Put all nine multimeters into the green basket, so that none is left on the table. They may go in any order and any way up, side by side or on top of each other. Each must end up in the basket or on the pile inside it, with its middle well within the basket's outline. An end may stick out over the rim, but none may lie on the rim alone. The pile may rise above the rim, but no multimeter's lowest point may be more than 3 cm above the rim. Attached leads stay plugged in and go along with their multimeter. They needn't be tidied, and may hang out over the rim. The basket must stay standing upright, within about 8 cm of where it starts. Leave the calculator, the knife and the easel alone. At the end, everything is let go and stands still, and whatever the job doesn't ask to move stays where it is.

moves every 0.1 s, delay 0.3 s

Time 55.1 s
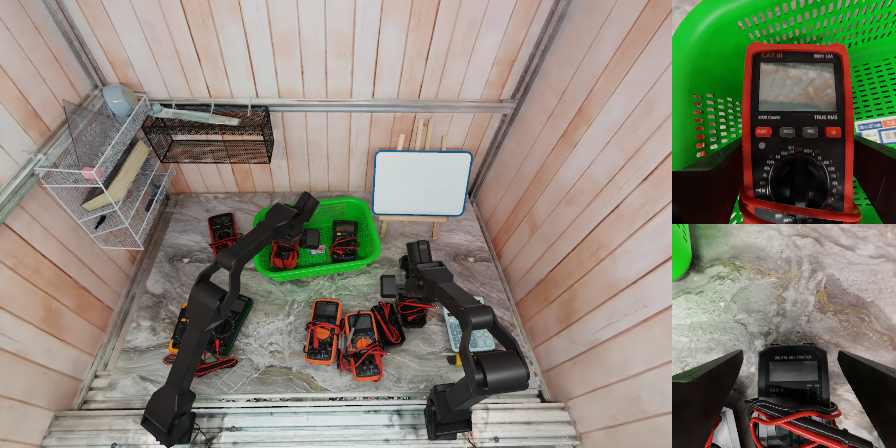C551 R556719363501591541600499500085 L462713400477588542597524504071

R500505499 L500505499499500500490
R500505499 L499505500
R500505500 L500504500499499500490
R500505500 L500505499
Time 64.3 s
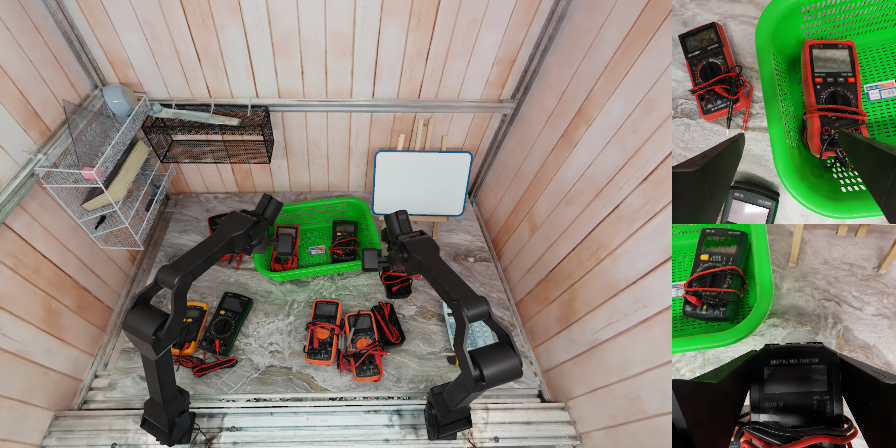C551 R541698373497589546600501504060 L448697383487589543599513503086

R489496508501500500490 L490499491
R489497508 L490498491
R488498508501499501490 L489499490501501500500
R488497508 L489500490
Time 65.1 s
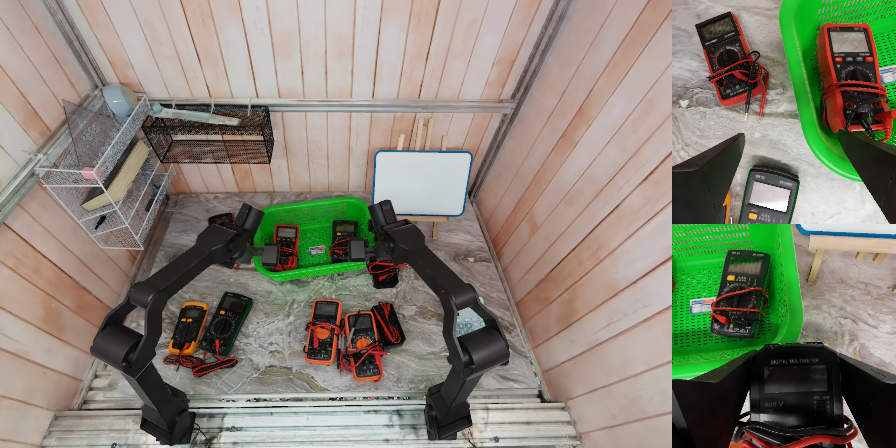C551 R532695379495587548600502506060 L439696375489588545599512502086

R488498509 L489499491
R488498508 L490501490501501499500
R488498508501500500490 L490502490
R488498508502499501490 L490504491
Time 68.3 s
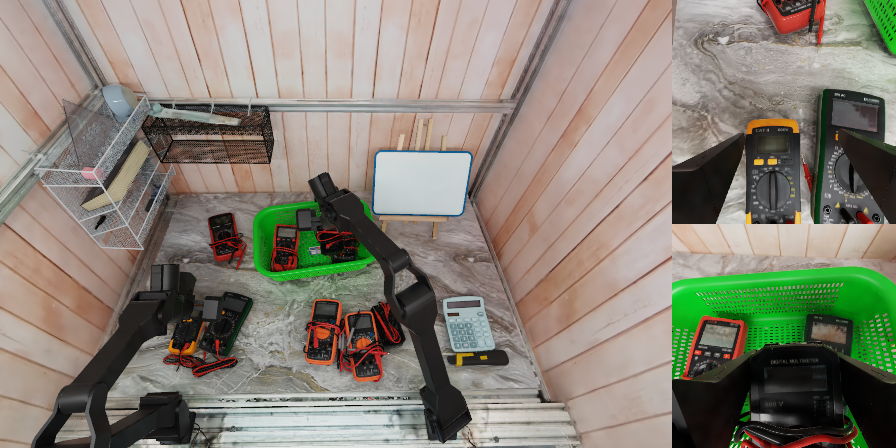C551 R495692405485582555599508515060 L408708345497586551600506496086

R495506504 L498500499501501499500
R496506503501499500490 L498500499
R495506504 L498501498
R495507505 L498501498
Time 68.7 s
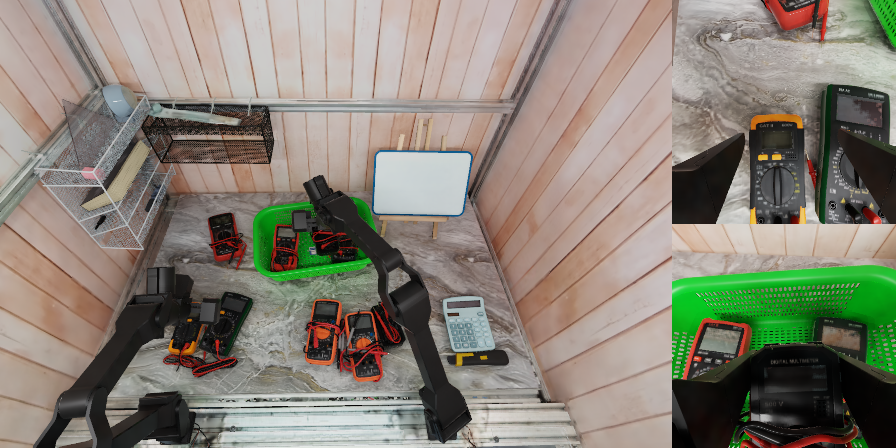C551 R491696407485582555598508516060 L406709344497586551600506496086

R495505504 L498501498
R495505504 L498501498
R496503503 L498501498
R498504502 L498501499
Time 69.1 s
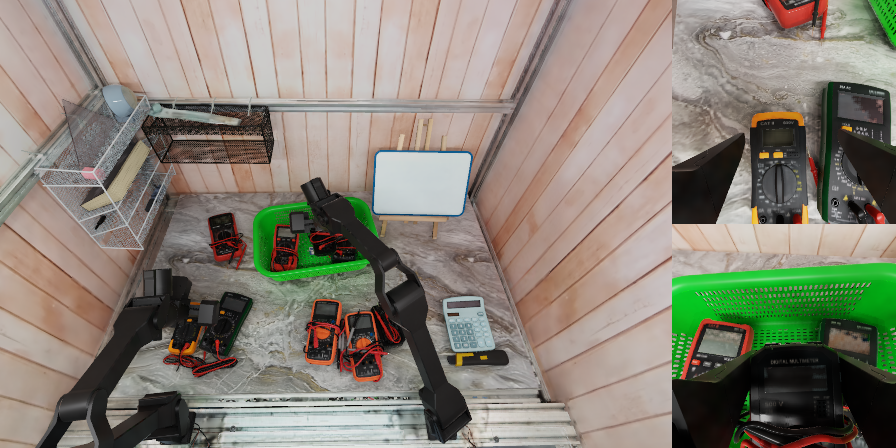C551 R489699408484581556598508517060 L406709343498586552600505495086

R498503502500500501490 L497501498
R498503502 L496501497
R498504502 L497501497
R498504502 L497502497
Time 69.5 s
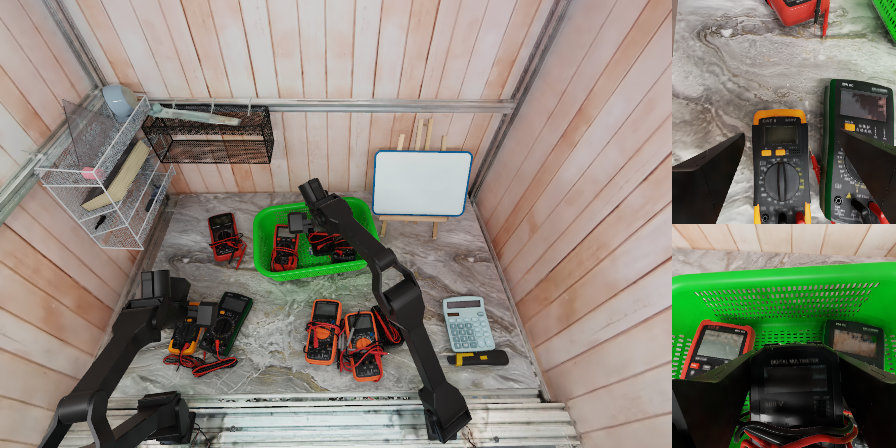C551 R488700409484581556598508517060 L405710343498586552600505495086

R497503502 L497501497
R498503502 L497501497
R498503502 L497501498
R497503502 L498501498
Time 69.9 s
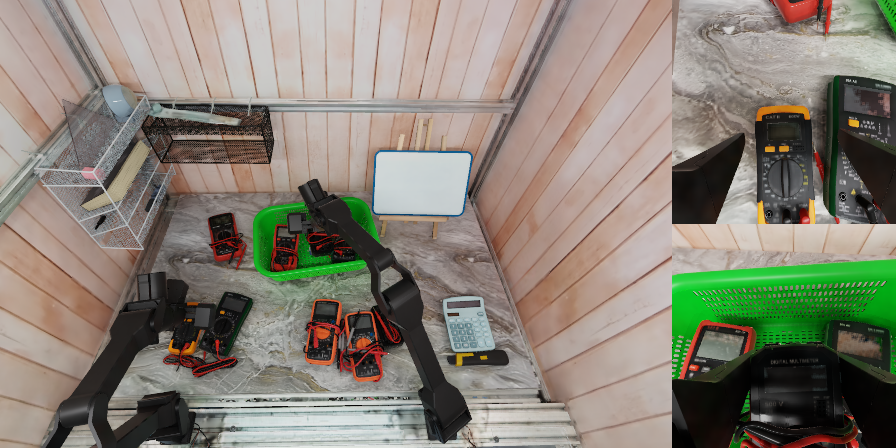C551 R487701409483581556598508517060 L404710341498585552600505495086

R498503503501500501490
R498502503
R498504502
R497503501
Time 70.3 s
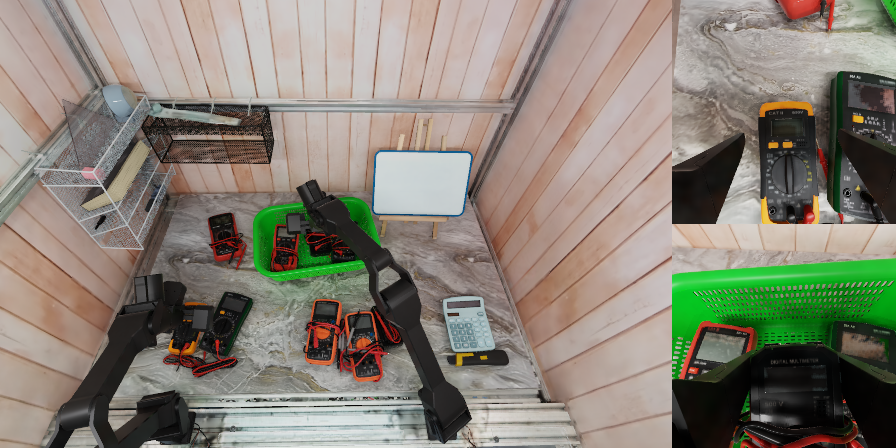C551 R486702410483581556598509517060 L403711340498585552600505495086

R497504502
R497503502
R498503502
R500502501
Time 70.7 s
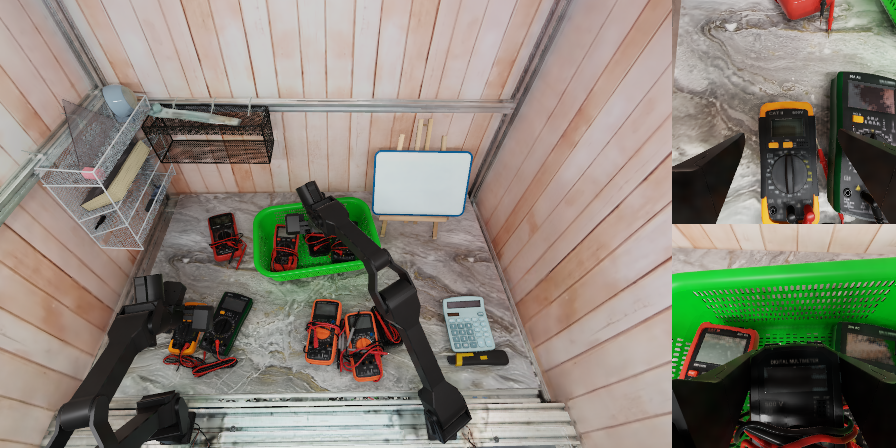C551 R485704411482581556598509517060 L403711340498585552600505495086

R500501501
hold
hold
hold
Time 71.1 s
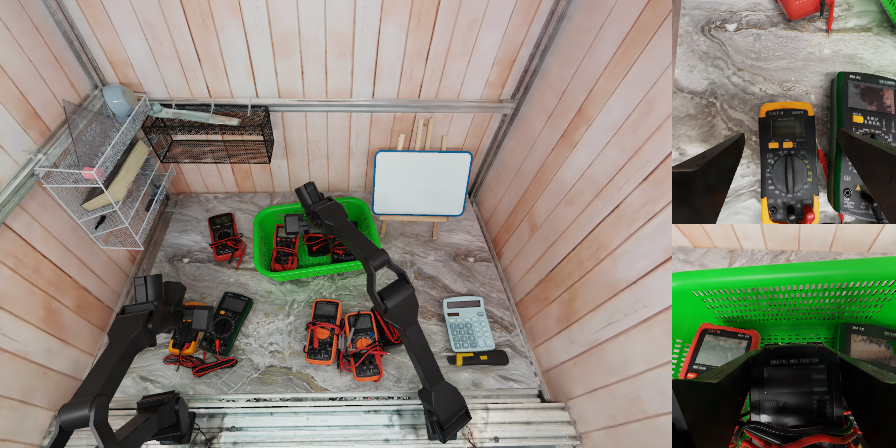C551 R484705411482581556598509517060 L403711340498585552600505495086

hold
R500506500 L506500500500502500500
R500511501499499500490 L511500499
R500515500497499499490 L514501498500503500500
R500514500 L514502497500503500500
R499513500498500500490 L514502498500503500500
R500513500498500500490 L513502498500503501500
R500508500 L513501498500503501500
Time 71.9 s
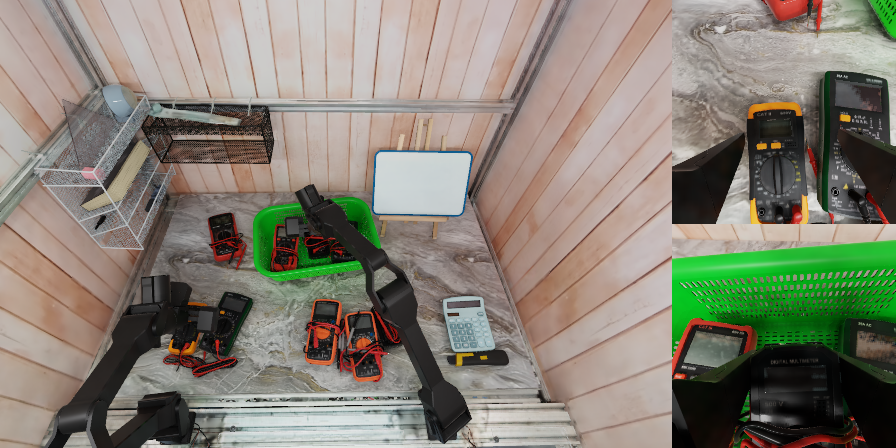C551 R485709411483582555598509517060 L407711340500585552599505491086

R500506499 L514501498500503501500
R500505500499499500490 L514501498500503500500
R500505500 L513501498500503500500
L507501499
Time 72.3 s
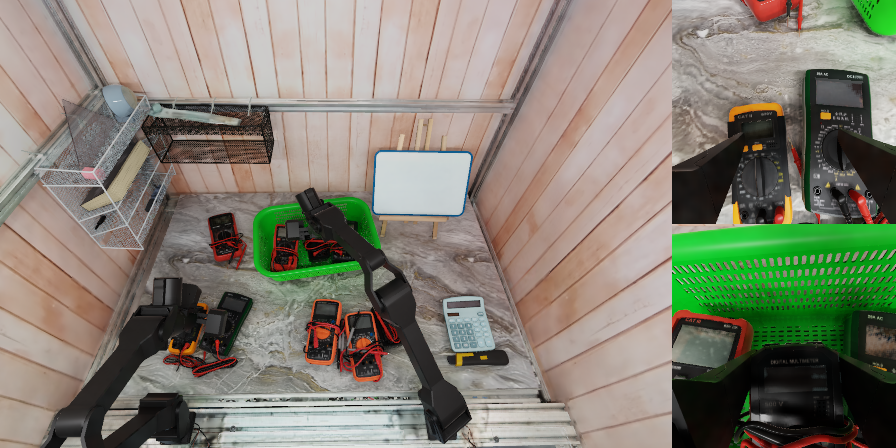C551 R484713411483583553598509518060 L413711339502585553599506487086

R500502500 L507501499500502500500
R500503500 L508501498
R500503500499500499490 L510500498500502500500
R500504500 L508501499
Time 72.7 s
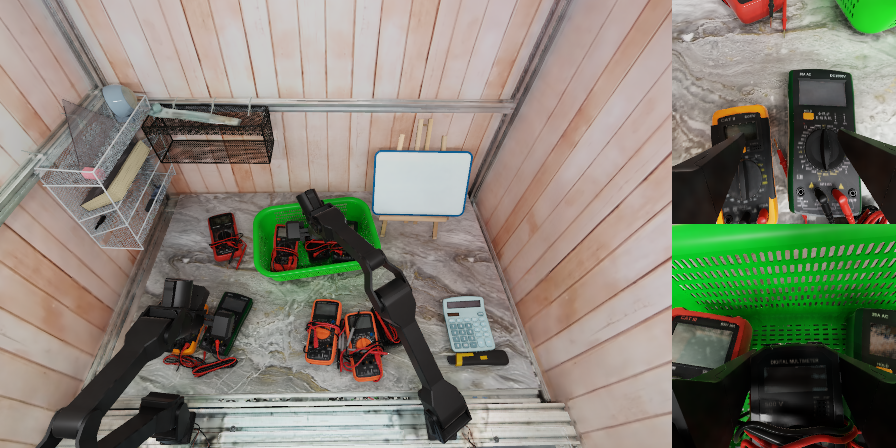C551 R484714411482583552598510518060 L417711339503585553598506483086

R500504500 L507500499500502501500
R500505499 L505500500
R500505499 L504501500
R500505499499500500490 L504501499
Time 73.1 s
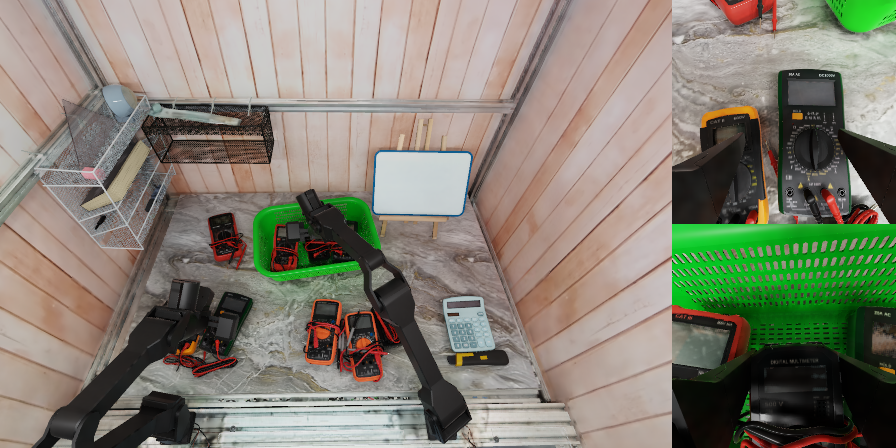C551 R484715411482584552598510518060 L420711338504585553598507481086

R500505500 L504500499500501500500
R499504500 L504500499
R500504500499500500490 L504500499500501500500
R500505500 L505500500
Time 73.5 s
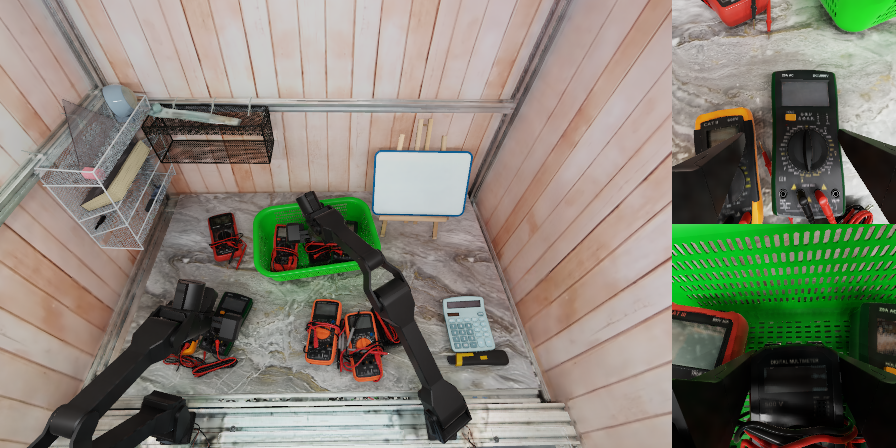C551 R484717411483584551598509518060 L422711338505585553598507480086

R500504500 L504500500500501500500
R500503500 L504500500
L504500500501501500500
L504501499
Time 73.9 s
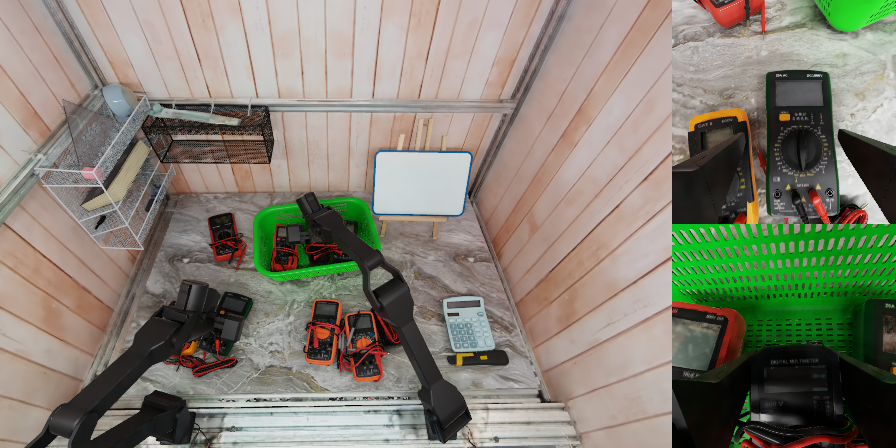C551 R484719411483585551598509518060 L424712338505585553597507478086

L504501499500501500500
L504500499
L504500500500501500500
L504500500
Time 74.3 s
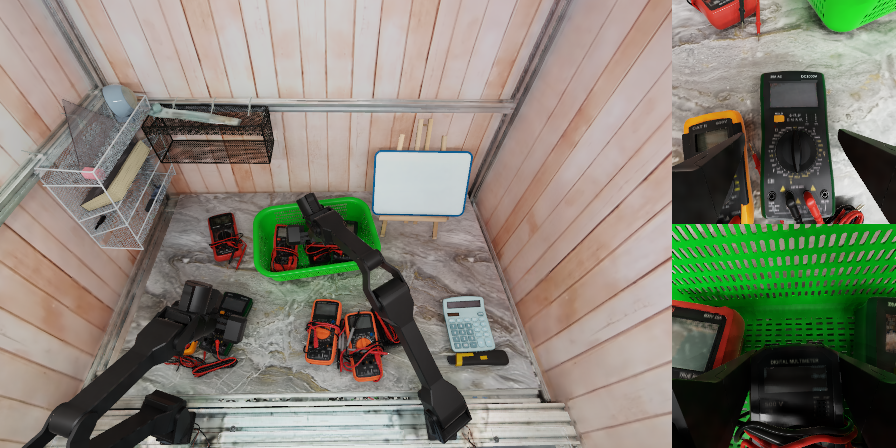C551 R484719411483585551598509518060 L426712338506585553597507477086

L504501499500501501500
L502501499
hold
hold
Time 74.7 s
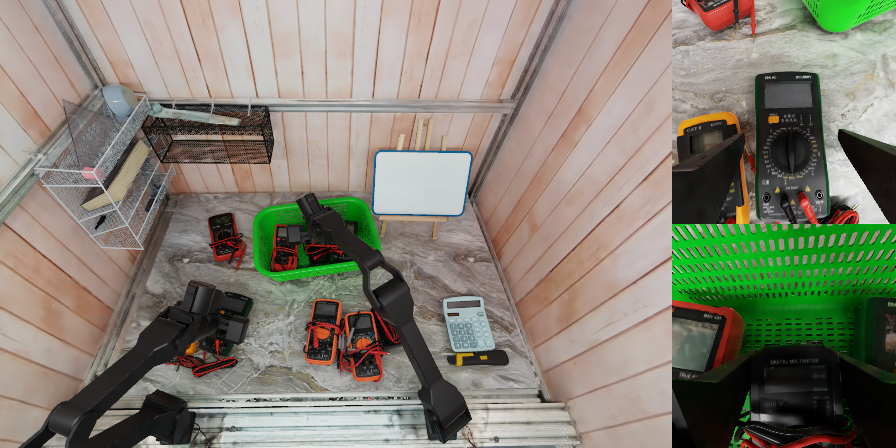C551 R484719411483585551598509518060 L427712337507585553597507476086

hold
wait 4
R500499500499500500514 L498504503499498500500
R499498500499499500514 L497509506499497500500
R499499499500499500513 L497512506500497500500
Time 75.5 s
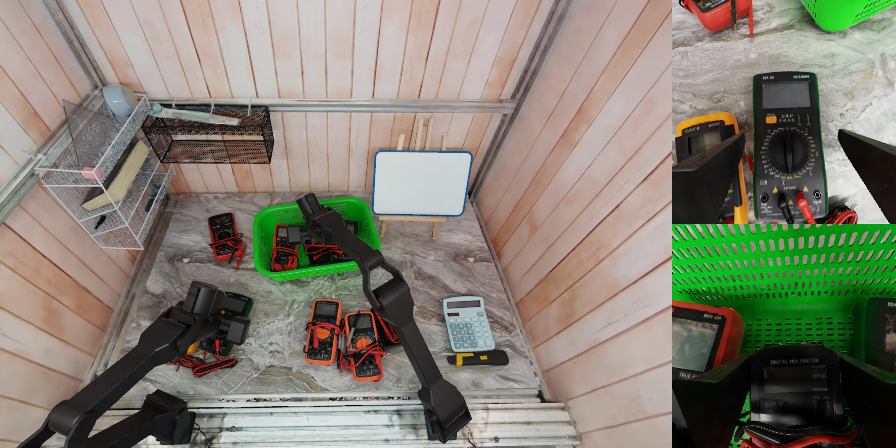C551 R484719411483585551598509518060 L428712337506585553597508476086

L498514503
R500496499 L499512501
R501489499 L499510500
R500486498 L499507500
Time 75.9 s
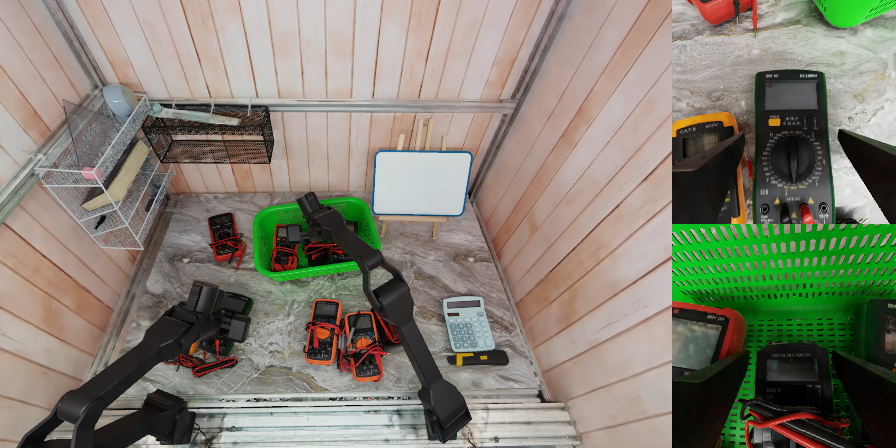C551 R484719411482585550598510518073 L427715339505585553597508479086

R499485497501500500500 L500505500
R500485498 L500505499
R500486498502500500500 L500505500
R499486497 L500505500
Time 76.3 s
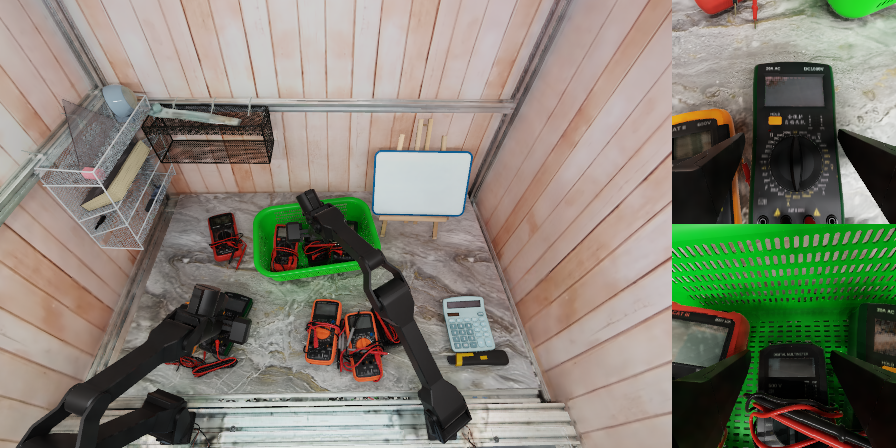C551 R484715411482585550598510518072 L426719339504585553598508480086

R500488498501500499500 L500504499
R500491499 L500502499
R501492499502500499500 L499503500
R500492498 L500503500
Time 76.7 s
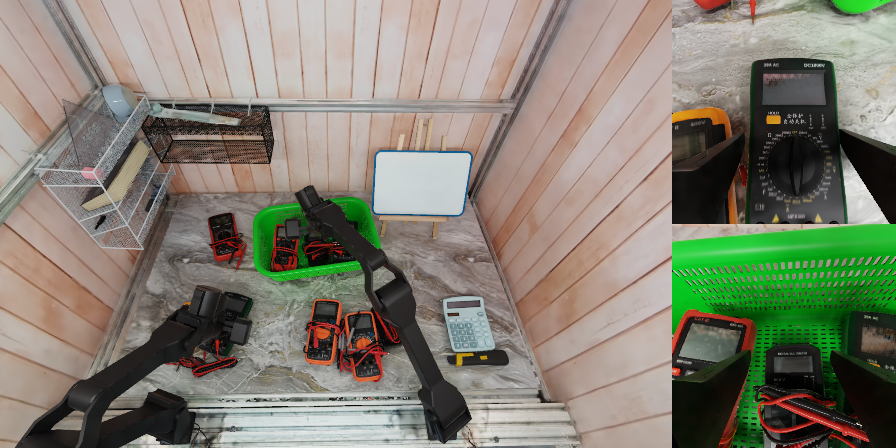C551 R484709410483584552598509518072 L426721339504585553598508479086

R499491498 L500503500
R500494499
R500495499501500499500 L500502500
R500494499 L500502499
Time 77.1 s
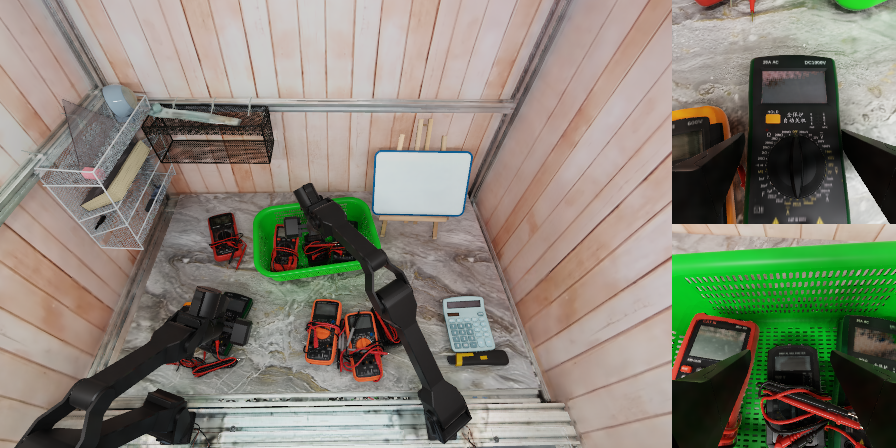C551 R484706410483583553598508518072 L426722339504585553598508479086

R500494498502500499500 L500502500
R500493498 L500502500
R500495499
R500496499 L499501499
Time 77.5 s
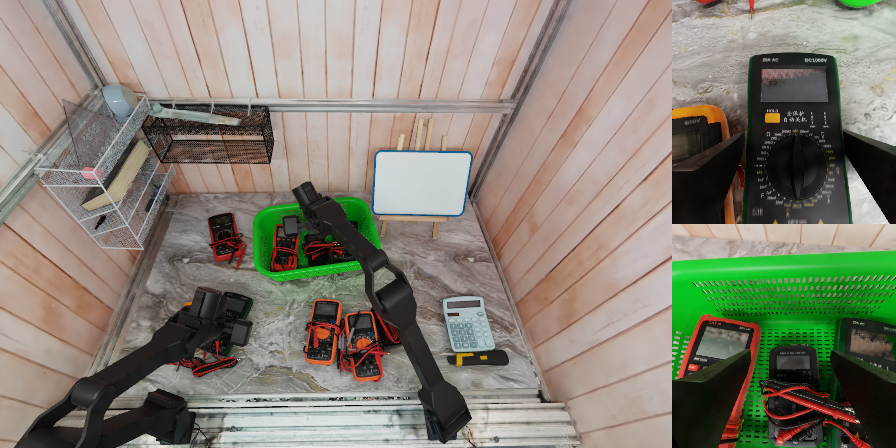C551 R484704409484582554598507519072 L426722339504585553598508479086

R500495499501500500500 L499502499
R500495499 L500502499
R500496499501499499500 L500501500
R499495499 L500501500
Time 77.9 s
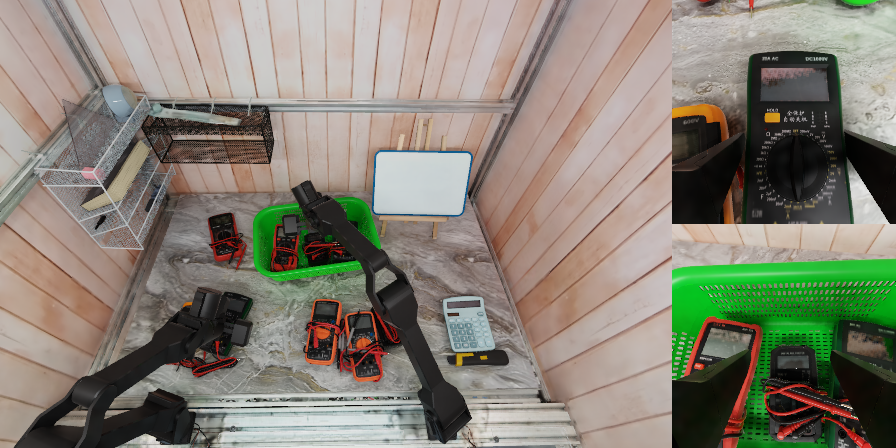C551 R484702409484582555598506519072 L426723339504585553598508479086

R500495499 L500502500
R500496499
L500502500
L500504500
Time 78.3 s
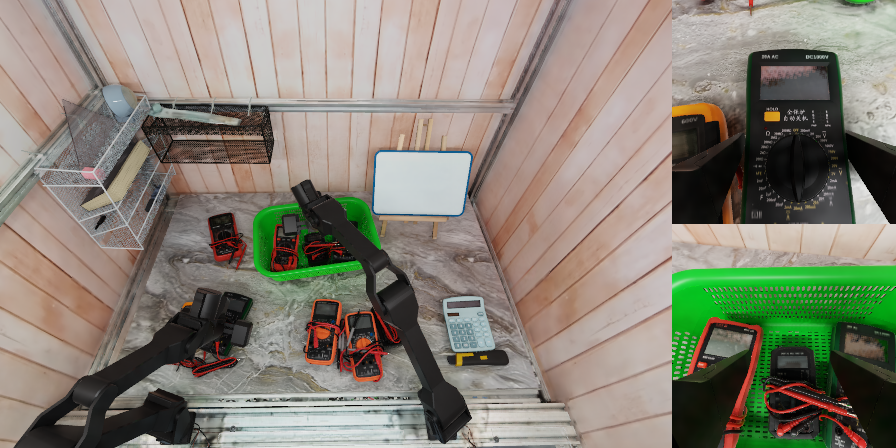C551 R484700409485581556598505520072 L426723339504585553598508479086

L500504500
L500504500
L500503500
hold
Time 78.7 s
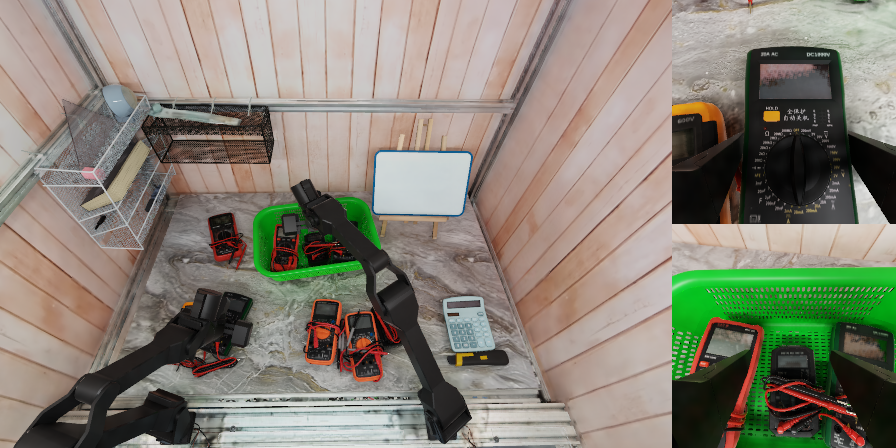C551 R484700408485581556598505520072 L426725339504585553598508479086

hold
hold
hold
hold
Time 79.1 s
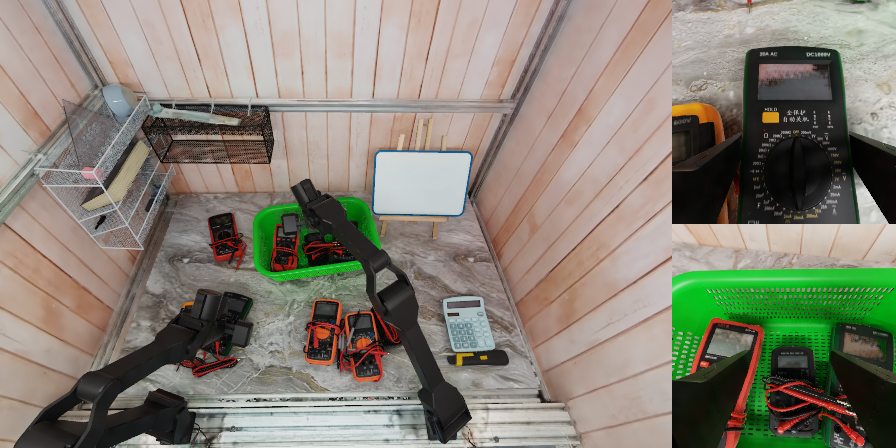C551 R484700408484581556598505520072 L426725340505585553598508479086

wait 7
L499501499499500500460
L499501499499500500460
L499501499500499500460
L500501499500500500460
L500501499500500500460
hold
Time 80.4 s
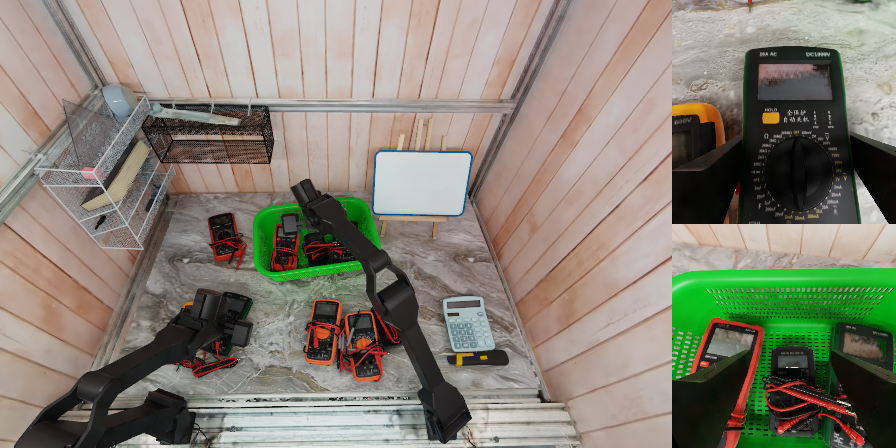C551 R484700408485581556598505520072 L426725340505585553598507480078

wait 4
L500496499
L500491499
L500486500
L501484502
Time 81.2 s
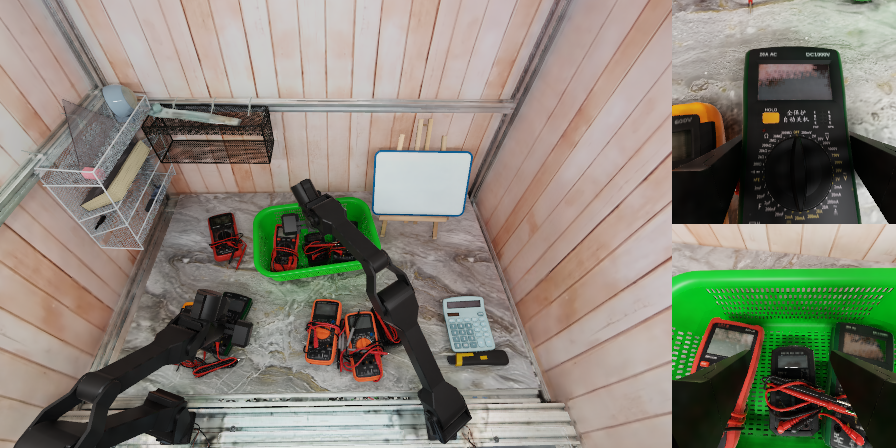C551 R484700408485581556598505520072 L426725339504585553598508480078

L501485502
L501485501
L500485502
L500485502
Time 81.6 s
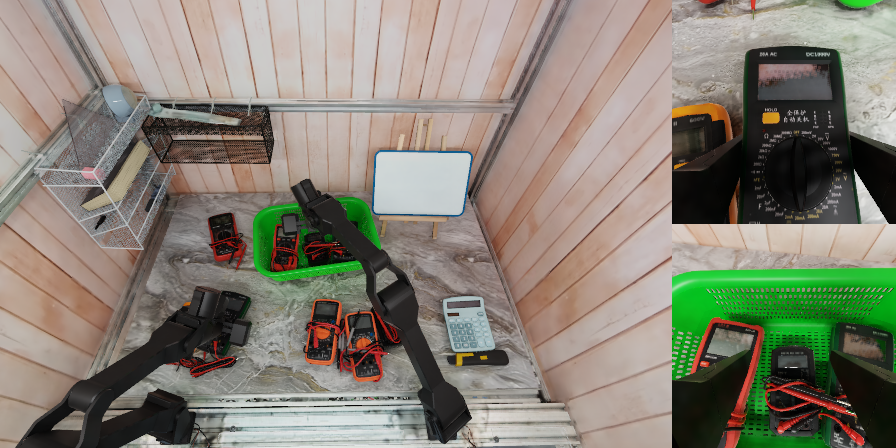C551 R484700408485581556598505520072 L426720339504585552598508479078

L500485502
L501484501502500499490
L501484501
L501485502503500499490
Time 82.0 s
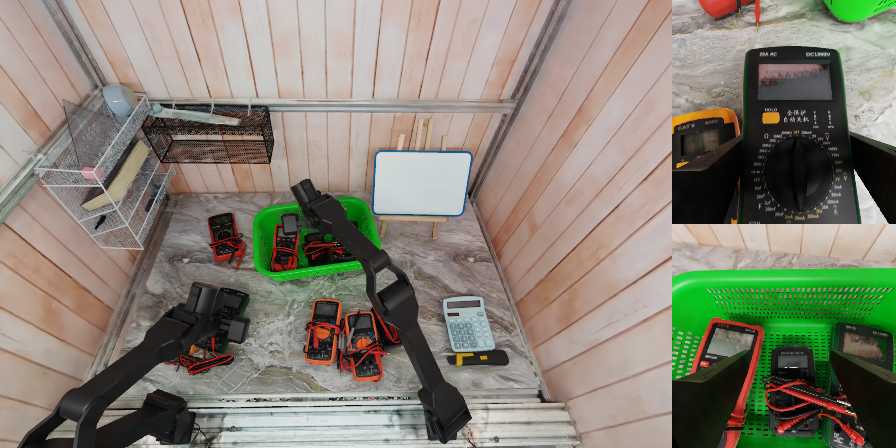C551 R484700408485581556598505520072 L426716339504585552598508480078

L501485502
L500485502
L500489501
L501494501
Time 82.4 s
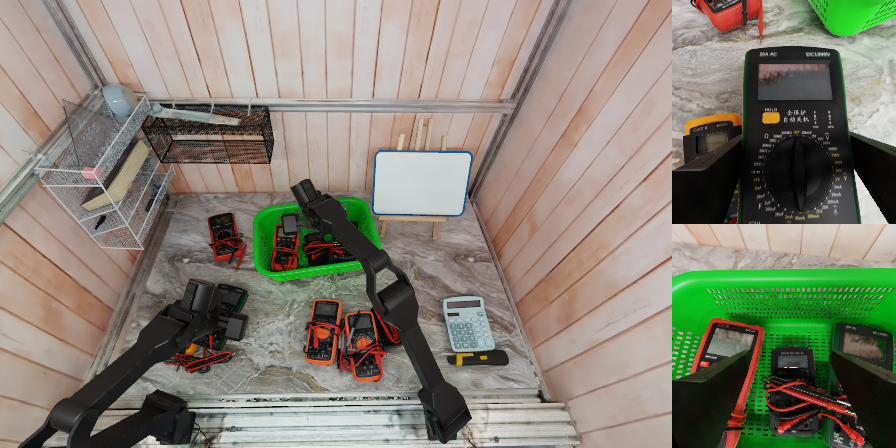C551 R484700408485581556598505520072 L426710339505584554598508480078

L501497501
L500498501
L500498501
L500498501
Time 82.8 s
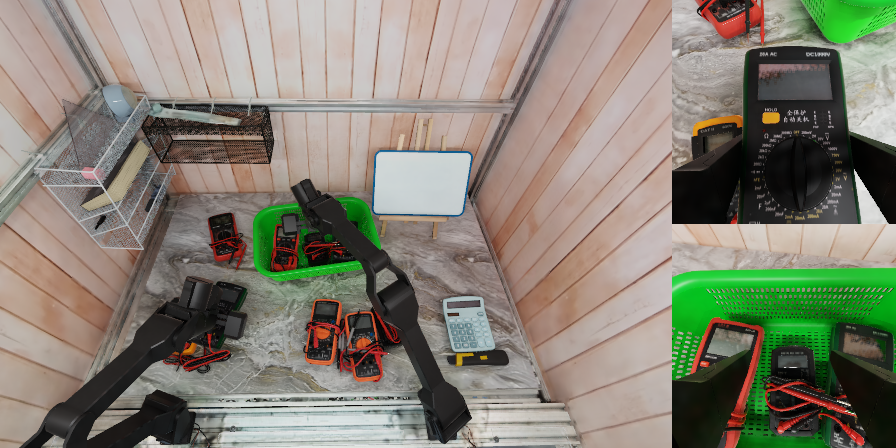C551 R484700408485581556598505520072 L426708339505584554598508480078

L501498501
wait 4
R503500495500500500460 L503496503
R507500491500500500460 L505492506
R508500488500500499460 L507489508501500500490
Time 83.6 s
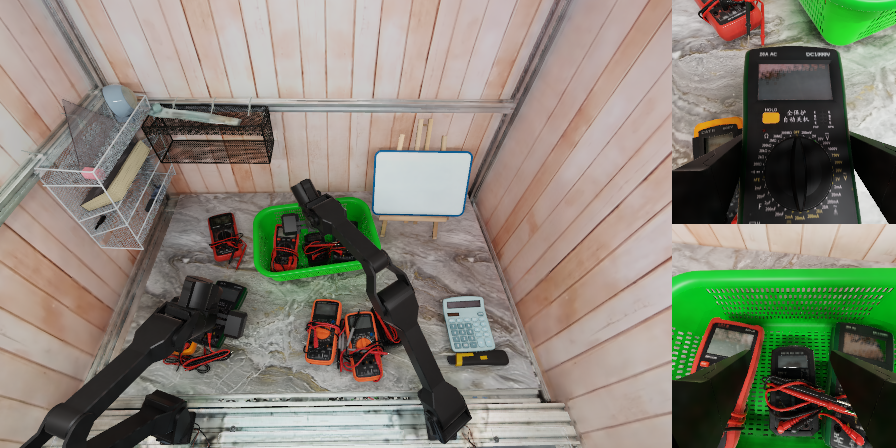C551 R484700408485581556598505520072 L426707339505584555598508480077

R508500488499500499477 L507490507
R508499488 L507490507
R508500488 L507490508500499500490
R508501488 L507489508
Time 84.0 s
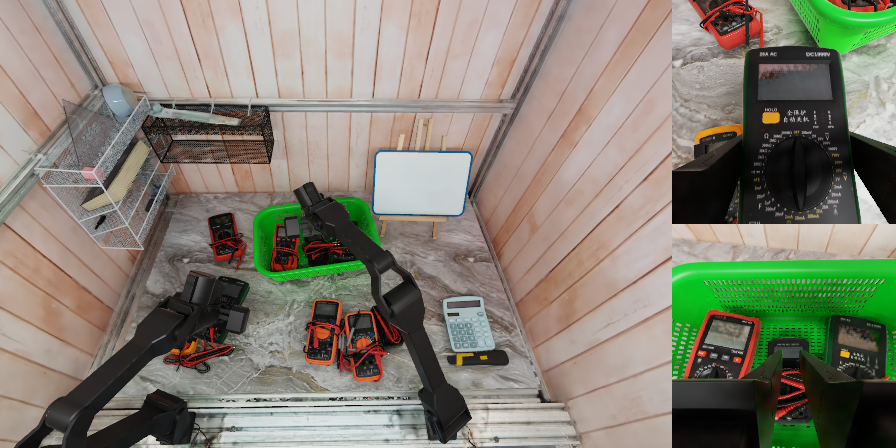C551 R487699404485582556598504520014 L428704342505583555598508479077

R508500488499499499500 L507490507
R508499488 L507491507
R508500488 L507491508500499500490
R508501487499500500500 L508491508
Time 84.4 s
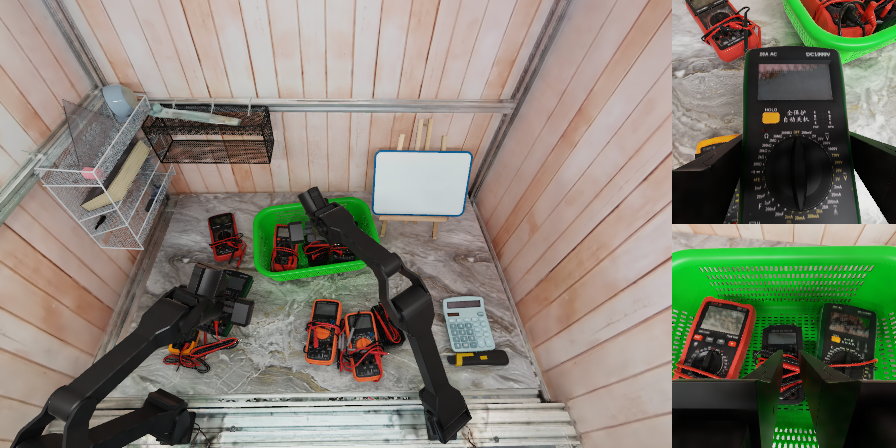C551 R490699400485582555598504520014 L431700344505583555598508480077

R508501489 L507491508
R507500489499500500500 L508494509
R508500488 L509496510501499500490
R508499487499500499500 L510498510
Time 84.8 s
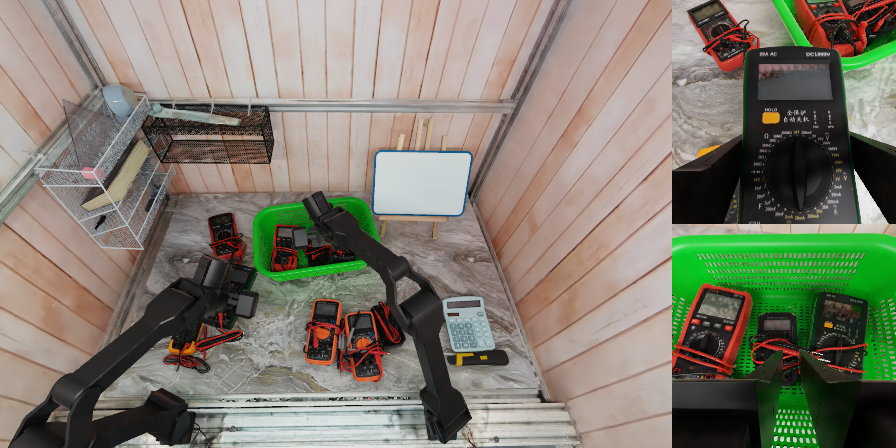C551 R493699395486583554598504520014 L434697348504583556598508481077

R507500488 L509497510
R508501489 L509497510
R509500488499499500500 L510498510
R508500487 L511498511500499500490
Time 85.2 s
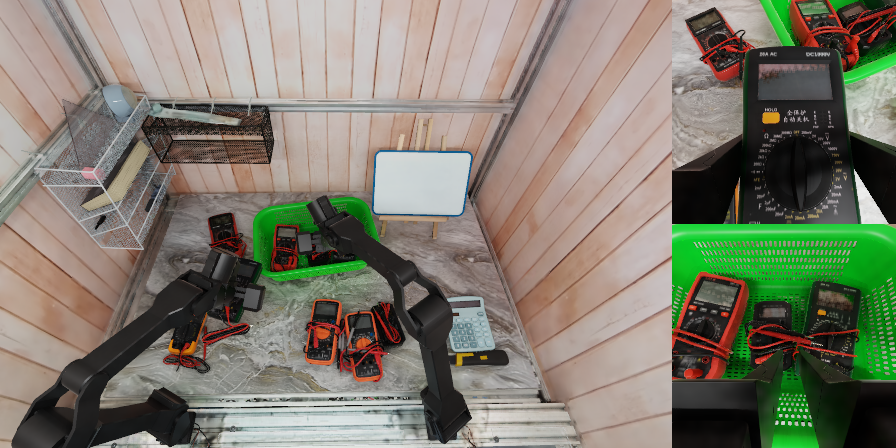C551 R497698390486584553598503520014 L438695352504583556598508482077

R507500489499500500500 L510497511
R508501488 L509498510
R508500488499500499500 L509498510500499500490
R508500487 L510497511
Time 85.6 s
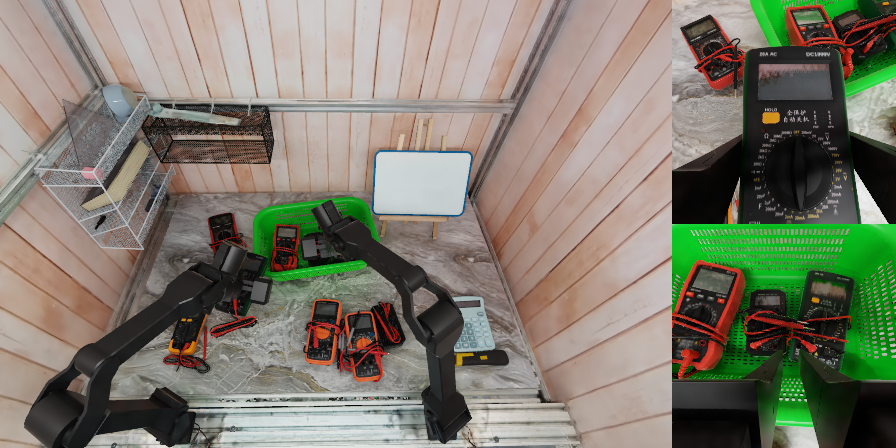C551 R500698385486584552598503521014 L441695355503583556598508483077

R507500488 L510498510
R508501488499499500500 L510498510
R508500488499499500500 L510498510501499500490
R507500487498500500500 L510497511
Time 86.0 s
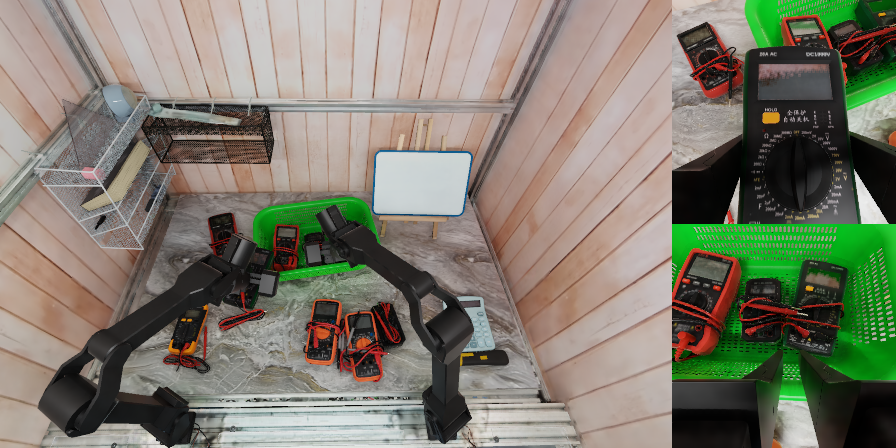C551 R503698381487585551598503521014 L445694360503583556598508484077

R507500488 L509498510
R508502488 L509497510500499500490
R508503488499499499500 L510498510
R508502488 L510498510
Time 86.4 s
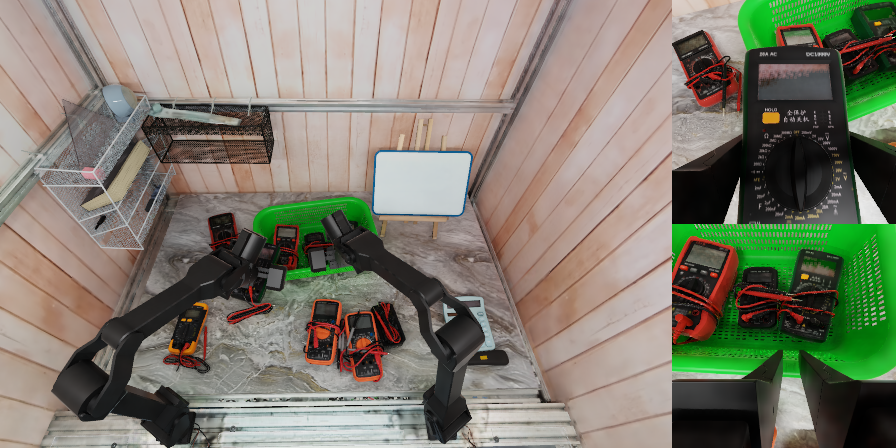C551 R506698376487586550598503521014 L449693364502582557598508484077

R508502489 L510497510501499500490
R508503488499500499500 L509498510
R508504488 L510498510
R508504487 L511497510
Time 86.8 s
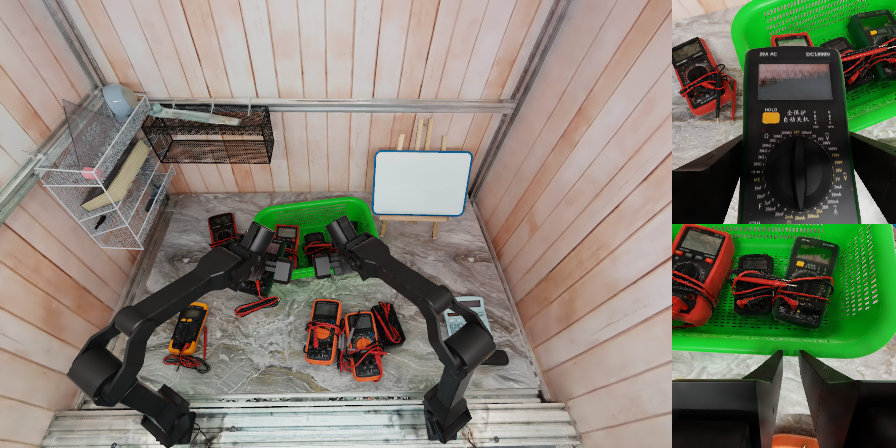C551 R509698371487586549598502522014 L453693368502582557599508485077

R508504488499500500500 L509498510
R507503489 L509498510500499500490
R507503488499500499500 L509498510
R508504487 L510497511
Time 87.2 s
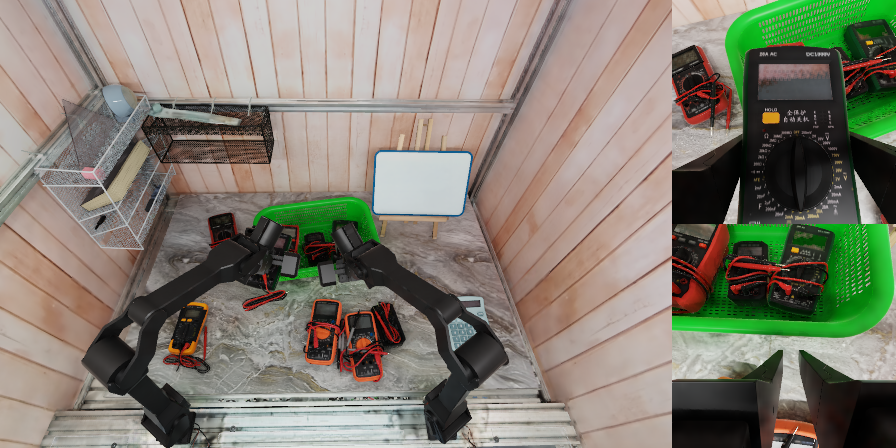C551 R513699366488587548598502522014 L457692372501582557599509486077

R508503488499499499500 L510497510
R508503488 L509497510500499500490
R508503488499500500500 L510498510
R508504488 L510498510501499500490
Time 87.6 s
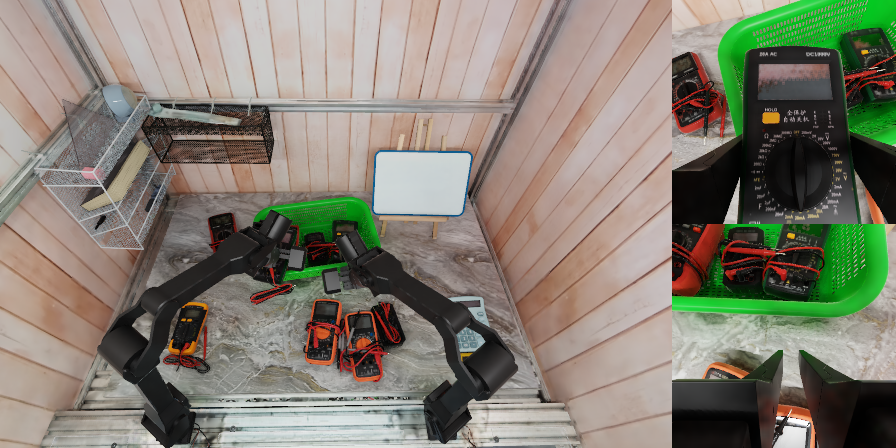C551 R515700361488587547598501522014 L461691376501582557599509487077

R507503489499500500500 L510498510
R507503488 L509497510
R508503488499500499500 L509497510500499500490
R508504487 L509498511
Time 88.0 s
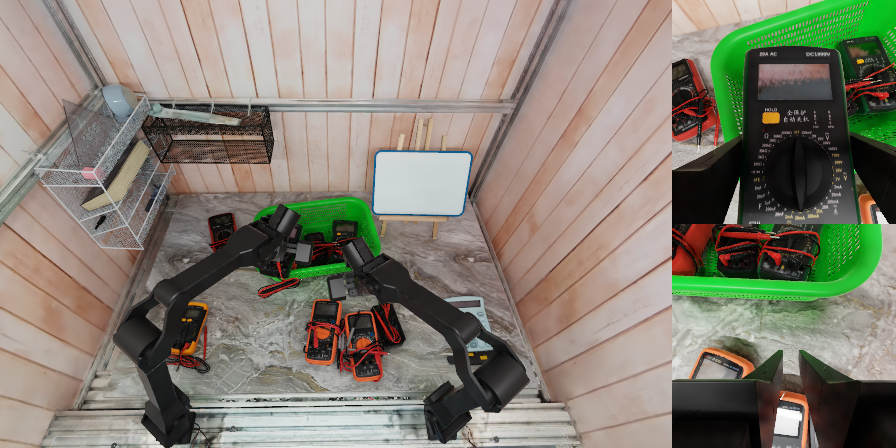C551 R519701357488588547597501522014 L465691380500582558599509488077

R508503489499500500500 L510498510
R508504488498499500500 L510498509
R508504488 L510498510500499500490
R508504487 L510497511
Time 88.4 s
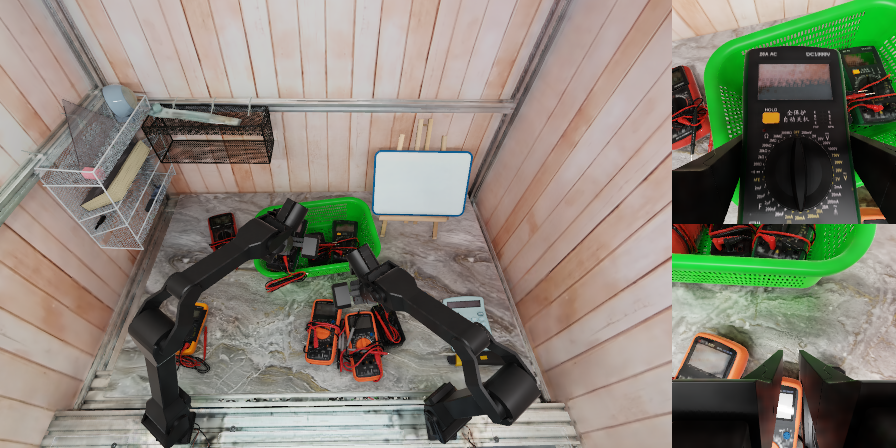C551 R522702352489588546597500522014 L468690384499582558599509489077

R507503488 L509498510
R507503489499500499500 L509501509501499500490
R508504488 L509504509
R509504488 L509506509
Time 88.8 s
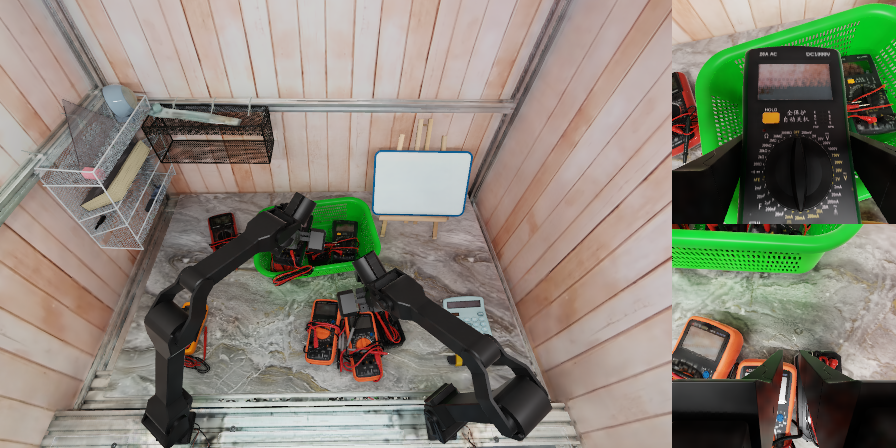C551 R525704347489589544597501523014 L472690388499582557599509490077

R508504488499500499500 L509505509
R507503488 L508506509
R508503488 L509506509500499500490
R509503488499500500500 L509506509
